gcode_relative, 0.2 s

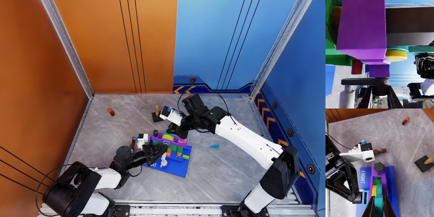R 291 27 236, 19 68 -71, 96 -28 -1, 10. L 232 56 164, 39 -92 -3, 0 -3 100, 24. Camera -135 49 872, 66 1 -75, 1 -100 -1

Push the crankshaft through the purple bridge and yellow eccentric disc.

T1 G91 G1 X0.0 Y0.0 Z0.0 A0.0 B0.0 C0.0 S0.0
T2 G91 G1 X6.0 Y0.6 Z0.6 A-0.2 B0.1 C0.8 S0.0
